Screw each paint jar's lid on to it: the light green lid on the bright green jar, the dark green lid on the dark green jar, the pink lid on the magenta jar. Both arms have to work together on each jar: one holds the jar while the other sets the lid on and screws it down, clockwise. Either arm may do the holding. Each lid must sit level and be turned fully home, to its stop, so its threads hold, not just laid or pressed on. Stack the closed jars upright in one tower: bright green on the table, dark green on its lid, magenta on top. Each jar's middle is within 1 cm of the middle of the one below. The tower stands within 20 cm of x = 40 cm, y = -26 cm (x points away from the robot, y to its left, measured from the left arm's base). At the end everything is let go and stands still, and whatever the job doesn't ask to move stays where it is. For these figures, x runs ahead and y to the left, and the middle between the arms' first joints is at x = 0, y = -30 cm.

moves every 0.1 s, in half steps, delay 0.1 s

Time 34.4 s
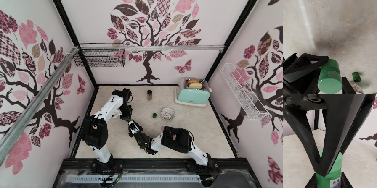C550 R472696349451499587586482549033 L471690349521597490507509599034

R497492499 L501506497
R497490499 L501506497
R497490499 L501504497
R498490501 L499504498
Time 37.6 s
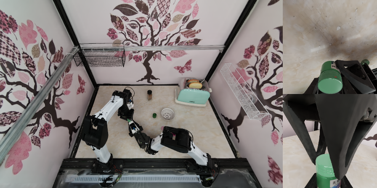C550 R472695349450498587586483549033 L471691349520597488595478477034

L503494503
L503494503
L503494503
L503494503
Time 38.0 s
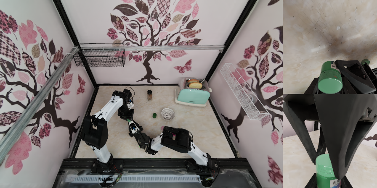C550 R472695349450498587586483549033 L471691349520597488595478476034

L503494503507516495490
L503494503510532494490
L501494504518570491490
L501494504525600486490
L501496504530626484490
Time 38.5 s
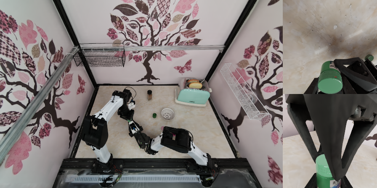C550 R472695349451498587586484548033 L471691349520597488588477458034

L501496504532638483490
L501494504534646483490
L501494504536650482490
L501494504534652483490
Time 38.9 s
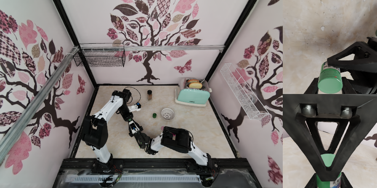C550 R472695349451498587586484548033 L471691349520597489542481411034

L501492502534652483490
R496502501 L503492501529628487490
R498504501 L502494499524604489490
R497506499 L502494499514570492490
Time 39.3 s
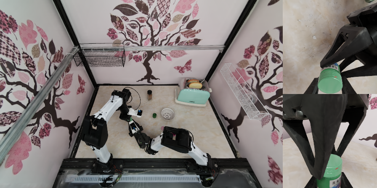C550 R472694349451498587587484548033 L471690350521597489476495403034

R496506500 L501496497511548496490
R496508500 L501496497507532497490
R496508500 L499496498504520499490
R497508499 L499496498504514499490
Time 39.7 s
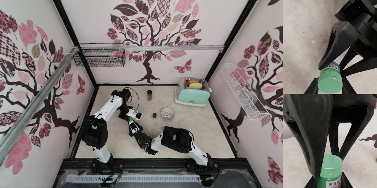C550 R472694349451497587586484548033 L472690350521597490461499408034

R497508499 L499496498502512499490
R498508501 L501496497502508499490
R498508501 L501496497502506499490
R498508501 L499496498
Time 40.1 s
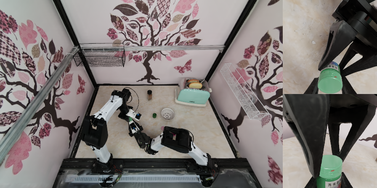C550 R472694349451497587586484548033 L472690350521597490457500410034

R498508501 L499496498
R498508501 L501496497
R498508501 L501496497
R498508501 L501496497
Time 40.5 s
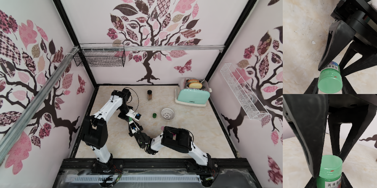C550 R472694349451497587586484548033 L471690350521597490455500411034

R498506501499498498533 L501496497
R500506500499498498533 L501496497
R509514501499504496519
R522536507496512489500 L499496503500492500490
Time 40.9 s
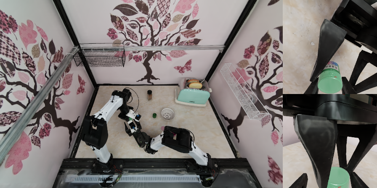C550 R469690348446494584584487553064 L472690349520597489452500412034

R524538501496512489500 L500496504500492500490
R528538495496512489500 L500496504500492500490
R536534482496512489500 L500496506500492500490
R543534466495512487500 L503498507502494499490
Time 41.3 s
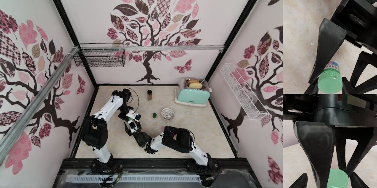C550 R469689348446493584584488553064 L472690349520597488453499412034

R551532459494512485500 L516500524503494501490
R554534462494516485500 L530502540503494503490
R551540478494518485500 L563512562505492509490
R548548492495520482500 L581530571503488514490
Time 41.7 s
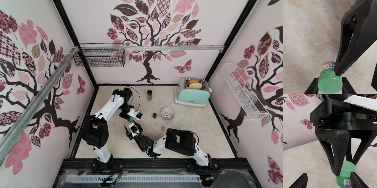C550 R471686340443491581582489556064 L475689352521597490456501410034

R545554504495520481500 L599554556504482520490
R540556508495520481500 L604568541507476523490
R538552509495518481500 L602584508508472527490
R536552510495518482500 L601596491513468529490
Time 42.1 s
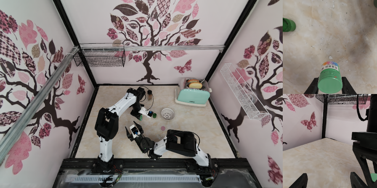C550 R472685338443491582582489556064 L492696357514599491460497409034

R536552510495518481500 L581596488515468527490
R534554510495518481500 L558596490514470525490
R529550508495516482500 L525578503512474519490
R520540507495512487500 L504562516510480515490
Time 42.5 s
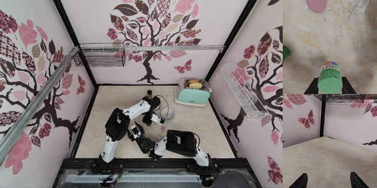C550 R474687338446493584584487553064 L508708350504600495468496405034

R513532506496508489500 L493540522509486512490
R508526503496506491500 L495530519507492508490
R503520503498502494500 L493526516505496507490
R500514500 L492526514505498507490
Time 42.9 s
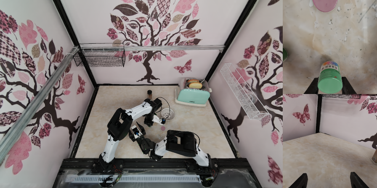C550 R476690339450496586586484549064 L509711351502600498475498403034

R499510498 L489526511503498507490
R497510499 L491526510504500509490
R497508499 L490524508501500508490
R497504499 L493516505
